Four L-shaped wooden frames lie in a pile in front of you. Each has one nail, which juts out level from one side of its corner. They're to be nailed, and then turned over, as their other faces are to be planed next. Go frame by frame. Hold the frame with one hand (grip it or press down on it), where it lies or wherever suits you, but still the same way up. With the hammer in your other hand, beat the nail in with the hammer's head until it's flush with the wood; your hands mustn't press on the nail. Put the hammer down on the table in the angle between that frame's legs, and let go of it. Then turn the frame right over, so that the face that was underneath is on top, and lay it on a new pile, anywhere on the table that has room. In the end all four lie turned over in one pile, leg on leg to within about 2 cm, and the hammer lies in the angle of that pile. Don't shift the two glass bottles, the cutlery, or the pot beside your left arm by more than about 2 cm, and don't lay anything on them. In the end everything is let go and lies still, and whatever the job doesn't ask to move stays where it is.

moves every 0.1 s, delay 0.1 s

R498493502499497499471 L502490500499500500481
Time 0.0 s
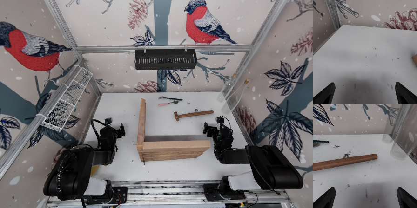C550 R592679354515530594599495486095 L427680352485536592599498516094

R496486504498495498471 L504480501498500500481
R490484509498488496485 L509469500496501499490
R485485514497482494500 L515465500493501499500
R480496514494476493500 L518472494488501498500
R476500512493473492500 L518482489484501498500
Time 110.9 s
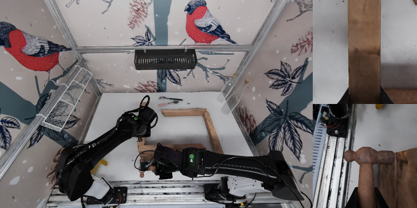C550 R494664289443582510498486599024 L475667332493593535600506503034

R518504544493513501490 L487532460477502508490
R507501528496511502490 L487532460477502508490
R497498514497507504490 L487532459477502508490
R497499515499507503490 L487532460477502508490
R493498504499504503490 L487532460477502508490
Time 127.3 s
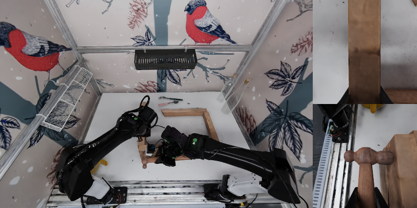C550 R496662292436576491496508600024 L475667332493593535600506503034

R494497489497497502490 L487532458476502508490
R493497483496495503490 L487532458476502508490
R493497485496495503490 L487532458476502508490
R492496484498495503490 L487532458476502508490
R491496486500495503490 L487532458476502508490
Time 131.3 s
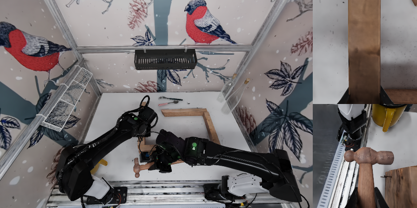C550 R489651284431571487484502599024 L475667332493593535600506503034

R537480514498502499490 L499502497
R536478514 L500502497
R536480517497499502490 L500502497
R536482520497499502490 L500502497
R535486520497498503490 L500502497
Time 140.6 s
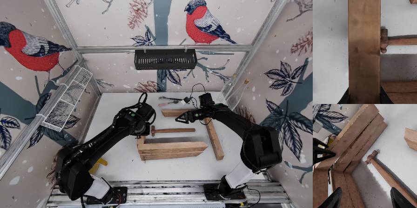C550 R532657350413549511546569557075 L476662331499595531600500502034

R523483495475517507500 L509474508509499493490
R522484495476516506500 L511471510509501490490
R521484495478516506500 L513468511509502487490
R517486495482513505500 L513470511508503487490
R518484496482514506500 L517466515511505484490
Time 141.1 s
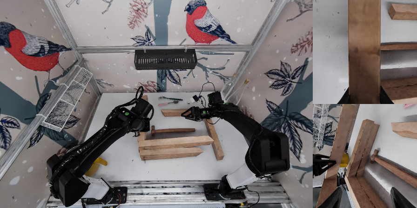C550 R539652351413546517549583528075 L479651333511591540599487501034

R520483497481515506500 L520465519513506481490
R523481498479517507500 L523471521516508479490
R523479498479517507500 L527474524518509477490
R522478499479518507500 L529479525520510475490
R522477499479518507500 L530483525519510475490
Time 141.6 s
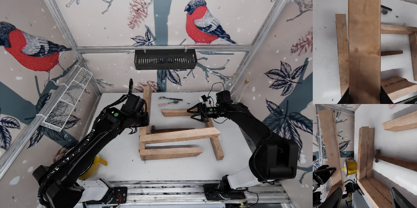C550 R547646351414544524545589499075 L483640338533579551594466492034

R522478499479518507500 L531483526519510475490
R522478499479518507500 L533478528521511474490
R511479490480513508500 L533472528523511472490
R500479481480508508500 L533467527525511471490
R492479475481504509500 L532463526526511470490
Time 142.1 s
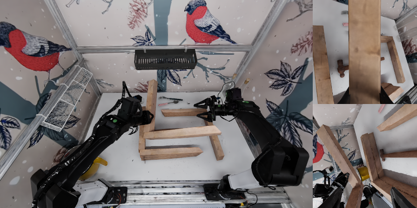C550 R553639350416544531535589470075 L490641344555561557582446479034

R489478473481502509500 L532459525526511470490
R486478471481500510500 L530457524526511469490
R486478470481500510500 L529456523526511469490
R489481473483500508500 L529461523525511470490
R491484477485500507500 L527466521524511471490
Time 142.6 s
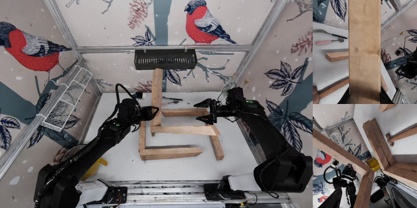C550 R548631341411540523525584452075 L499632351574528561560432458034

R491483477485500507500 L530468521523509472490
R490484475485499507500 L530467519522507474490
R491485477487499506500 L525467514520505478490
R489485480490499505500 L520469508518503482490
R487488483491499504500 L517468503516502485490
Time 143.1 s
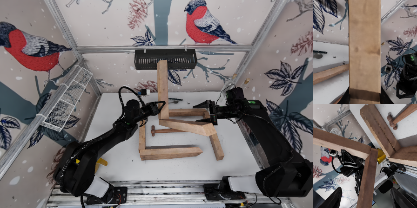C550 R545627335408537517520578440075 L508631359582503558541427445034

R486489484493499504500 L514469502515501486490
R489491487494499503500 L511472504513500488490
R492493491496500503500 L508476505511500489490
R493497493496500502500 L506479506509499490490
R493497494496500502500 L506481505508499491490
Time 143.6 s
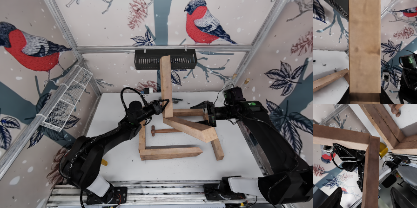C550 R540623330407535513519574436075 L512626360583492555535429438034

R493498493496500502500 L507483505508499491490
R493499493496500502500 L507484505507499491490
R496501494 L505486504507498492490
R498502496 L503486503506498492490
R500503498 L502486503506498493490
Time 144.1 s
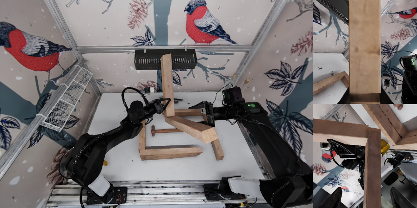C550 R537621329406533512517572433075 L514625360584489554532430436034

R500503498 L502487503505498493490
R500503498 L501488504505498493490
R500503498 L501489503505498494490
R500502498 L499489502505498495490
L498488500505498496490
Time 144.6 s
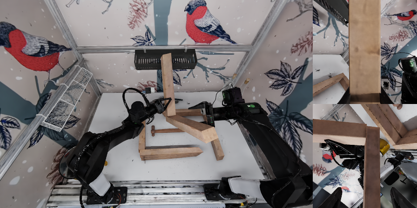C550 R537622329406533512517572432075 L515625361583486554530429436034

L498488499504499497490
L499492499503499498490
L500497499
hold
L500502500
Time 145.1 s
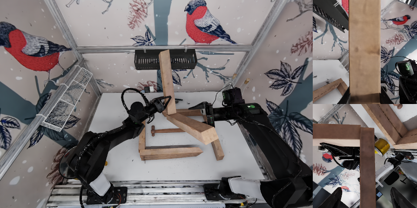C550 R537622328406533512517572433075 L515621361581480555528431433034

L499503500
L499503500
R491506500 L499503500
R483511500499502499500 L499503500
R475513501 L499503500
R474510508501504499500 L499503500
R475507514502505499500 L500503500
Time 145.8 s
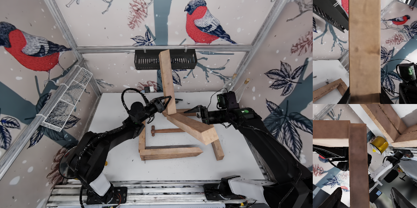C550 R530626325406533508519570431075 L515621361581480555528431433034

R477507517502505499500 L500503500
R481505516503506499500 L499503500
R484506516502505499500 L500502500
R489506515502505498460
R492505514502505498460
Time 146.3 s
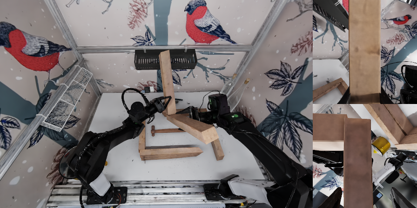C550 R522627327406532509518571432057 L515622361581481555529431434034

R496505513501505498460
R498507511500504498464
R500508509499503498470
R500508509499503498470
R500508509499503498470
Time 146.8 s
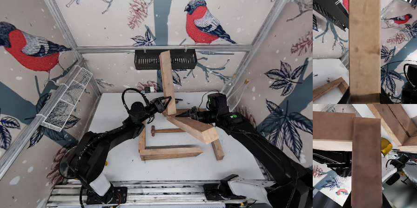C550 R522627328406531511517572433030 L515622361582482555529431434034

R500507509499503498490
R500507509499503498490 L499499500500500500540
R501507508499503498490 L499499500500500500540
R501505507499503498490 L500500499500501500540
R501495504 L501505500501501502523
R501492502 L501505499502501503518
R500490501503500501490 L502507500501501503508
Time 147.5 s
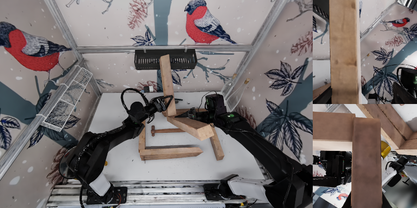C550 R522631329407535512517568429030 L514620361581479555527430434093

R500489501504499502490 L502508500500501504500
R500489501504499502490 L502509500500500503500
R507489503504499502490 L491511493
R515490504504499502490 L480513486
R524496511508498497490 L474518481495499506500
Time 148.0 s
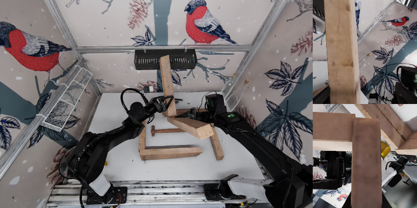C550 R523631329407536511517566427030 L513621359581479555528431433094

R530500519513498493490 L472520481492498510500
R530504520520495488490 L479529485486496515500
R526505514524489485490 L486549490478495521500
R524504510527486484490 L490566496472494525500
R523504510527484483490 L489577498468492527500
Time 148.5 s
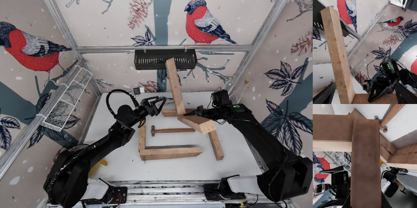C550 R537639338417554517529566431030 L503614350580485558538437432094

R514499505522486489490 L492573501471493522500
R516500508520487488490 L490569499472492522500
R518502511520487487490 L488565496473492523500
R523504516521487485490 L486561491473491524481
R526506519521487483490 L485555488474491525481
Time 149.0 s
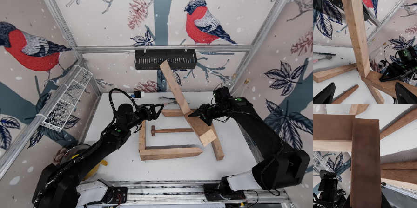C550 R547645342431570519552566446030 L498626349574514566558437449085

R527506519520487482490 L483556486473491526490
R526506519519486482490 L481559485472490527500
R526505520519486482490 L478562482471490527500
R527506521518486482490 L477562479472490528500
R527505522518486481490 L475560478472490528500
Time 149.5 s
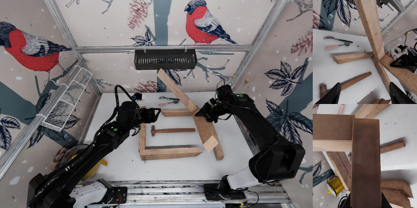C550 R560652348451584525575555463030 L494633345560542568577446465076

R528505524517486481490 L474557477473489528500
R528504526518487481490 L472556476473489528500
R528503529518487481490 L471558475472489529500
R528503530519488481490 L470560475471489530500
R528505531518488481490 L469559473471489530500
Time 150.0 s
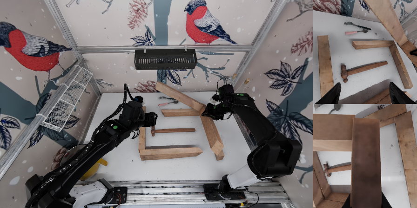C550 R574657355474591532592533480030 L488640340540565564591463481076

R529508530517489480490 L468558471472489530500
R528511528515490481490 L467555470473489529500
R520508522511492486490 L471548474477490524500
R517506521510493489490 L472544476479490522500
R514502521510493491490 L474541477480490520500
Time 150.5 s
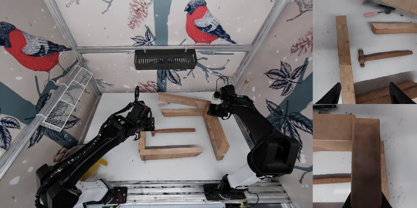C550 R585661362493591541599510494030 L482650336518582554598483492076

R512502520510494492490 L476539478481491519500
R510503518509495493490 L477537479482492518500
R506502514508496496490 L479531480484493515500
R503502512507497498490 L481529481486494514500
R503502512507498499490 L482528482486494513500
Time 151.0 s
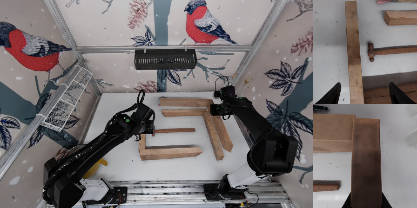C550 R590663365501589546600498500030 L479655334508587548600493497076

R502502512507498499490 L483530482486494513500
R503502512506498499490 L482532482486494514500
R503502512506499499490 L482531481486494514500
R502502511506499500490 L482530481487494513500
R500501510506500501490 L482528481487495512500
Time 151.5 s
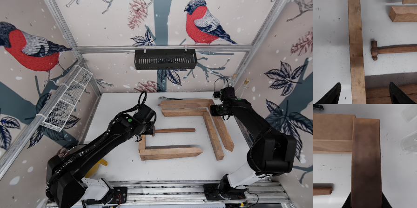C550 R592665367505588548600493502030 L479657333504589546600496499076

R498499508505500502490 L483527482488495512500
R497497508505500503490 L483526482488495511500
R497497508505500504490 L483526482488495511500
R496497507504500504490 L483527482487496511500
R496497506504500504490 L483527482487496511500
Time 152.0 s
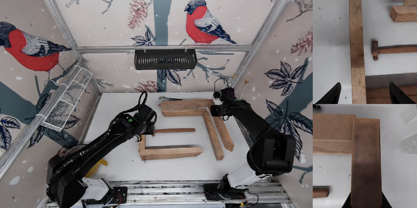C550 R593666368506587550600492502030 L478658333502589546600497500076

R495498505503500504490 L484524482488496510500
R495499503502500503490 L486517484491497508500
R497499501 L490509487494498506500
R498499500 L493504491496500504500
L496502495497500502500
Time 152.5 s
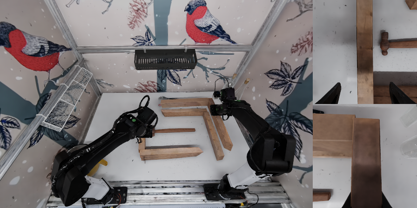C550 R592666369504585552600494502030 L475664329493592538600506504076

L498501498
hold
hold
L501499502
L501499502
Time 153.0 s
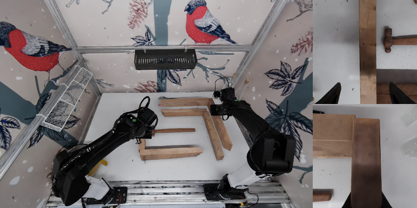C550 R592666369504585552600495502030 L474664328492593536600507503075

L502499501
L502499501
L502499501
L501499501
L502499501
L502499501
L502499501
L502499501
L502499501
R501511495502499502490 L501506510502500500500
R501524491503498503490 L500513518502499500500
R500532491503498503490 L500524517
R500528499504498502490 L497532512
R498513510507498501490 L497535505
R498504516509498501490 L499533503
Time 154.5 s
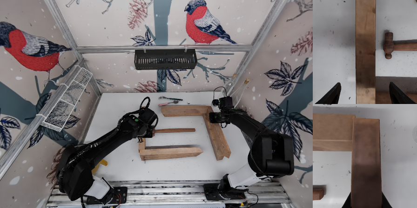C550 R593679363502587549600497501030 L475673332491593536600508504075

R498502513507498501490 L500526504
R498503509504498501490 L500521504
R497503506502498501490 L500514503502500500460
R498502505 L499510503502500500460
R498503504 L498507501501500501460
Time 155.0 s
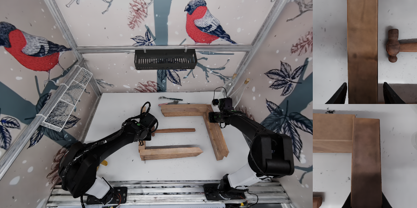C550 R593679366502584554600497501030 L475680333492592537600507504037

R498503504 L498505500500500501463
R498504503 L499505500500500500466
R499504502 L499504500500500500466
R500504501 L500504500500500500466
R500502500 L499504500
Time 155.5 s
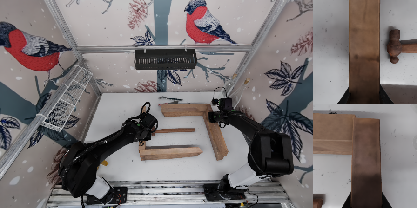C550 R592680367501584554600497503030 L475680333491592538600508505034

R500505500 L499504500
R500509500 L499504500
R500511500 L499504500
R500511499 L500504500
R500509499499500500522 L499504500
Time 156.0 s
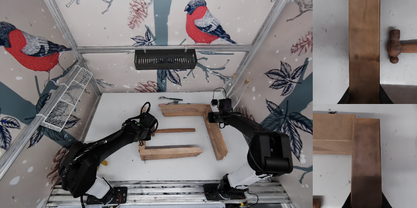C550 R592681367500583555600497503030 L475680333491592538600508505034

R500509498499500500522 L499504500
R500509498499500500520 L500504500
R504515488493502497500 L499504500
R506506482490502496500 L499504500
R507493480488503496500 L500504500
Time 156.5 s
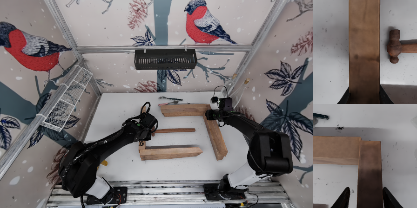C550 R590677372496578563600501505050 L475680333491592538600508505034

R506478480489500495500 L500504500
R504463482492497495500 L499504500
R503462479493495495500 L499504500
R500467473492491495500 L499504500
R497472469491488494500 L500504500
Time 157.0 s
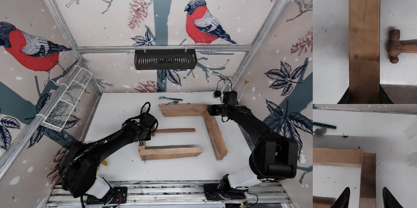C550 R590661372495576565600499509050 L475680333491592538600508505034

R495475468490486494500 L500504500
R484482468491482495500 L499504500
R474489468492478496500 L499504500
R465506468491476496500 L499504500
R458516471491475497500 L500504500
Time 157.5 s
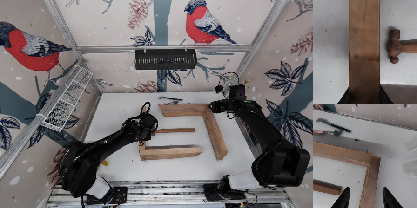C550 R584650368483575564596497529050 L475680333491592538600508505034

R454522474491475498515 L500504500
R456526474491476498515 L499504500
R458529474491476497508 L500504500
R458530476492476497500 L499504500
R458531478493476497500 L499504500
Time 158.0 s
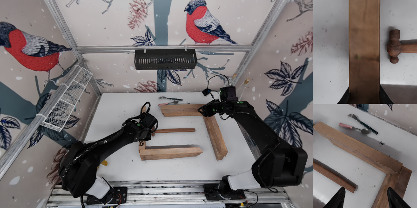C550 R566652364464574556583498556065 L475680333491592538600508505034

R458534479492477497500 L500503500
R459536479492477497500 L500504500
R459536479492477497500 L499504500
R460535478493477497500 L500504500
R461534477493477497500 L500504500
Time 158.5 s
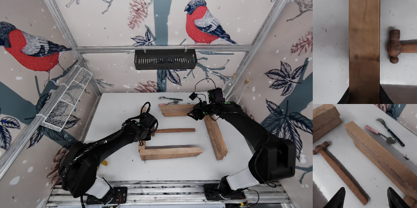C550 R549657362449573546566499575065 L475680333491592538600508505034

R461534477493476497500 L499504500
R461534477493476497500 L499504500
R461532478494477497500 L499504500
R461526479496477498500 L500504500
R461523480497477498500 L500504500
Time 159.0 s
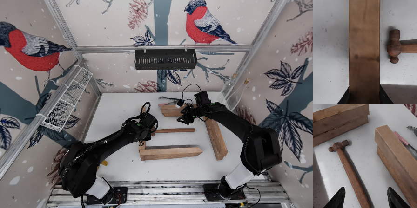C550 R532665358438573528542501591065 L475680333491592538600508505034

R461523481497477498500 L499504500
R461525480497477498500 L499504500
R463526479496477497500 L500504500
R476523481496483496500 L500504500
R480522481496485496500 L499504500
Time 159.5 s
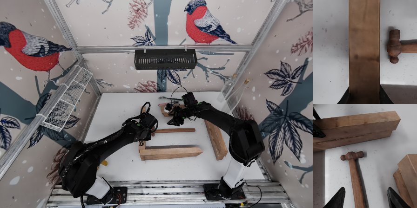C550 R514670356429569512514498599065 L475680333491592538600508505034

R484522480495486495500 L499504500
R483523481495486495500 L499504500
R487523480494488495500 L500504500
R494526479492491494500 L499504500
R499527481492494493500 L499504500
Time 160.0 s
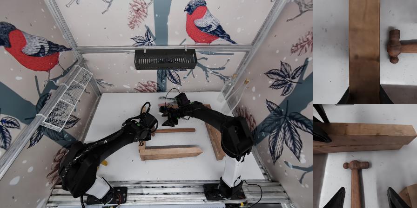C550 R506673355426568505501495600065 L475680333491592538600508505034

R500527483492495493500 L499504500
R501526483493495493500 L499504500
R501526483493495494500 L500504500
R501526483493496494500 L500504500
R501528483493496494500 L499504500
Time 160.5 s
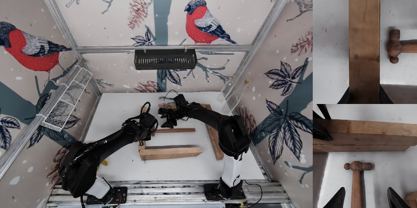C550 R505675355426568503499495600065 L475680333491592538600508505034

R502527482493496493500 L499504500
R504527481492496492500 L499504500
R506526481491497492500 L499504500
R506525481491497492500 L500504500
R506525481491498492500 L500504500
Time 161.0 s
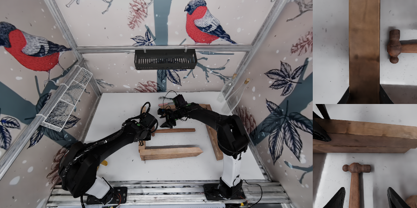C550 R504676355426567503497493600065 L475680333491592538600508505034

R506524481491498492500 L499504500
R507522482491498492500 L499504500
R508518485492499493500 L500504500
R508512490494500495500 L499504500
R506506494497500496500 L499504500
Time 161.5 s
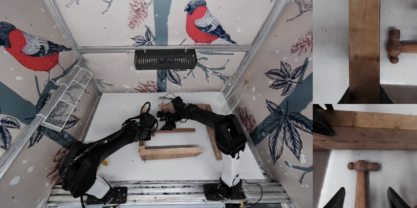C550 R504681351429570496495500600065 L475680333491592538600508505034

R504503497498501497500 L500504500
R502501499 L499504500
L499504500
L499504500
L499504500
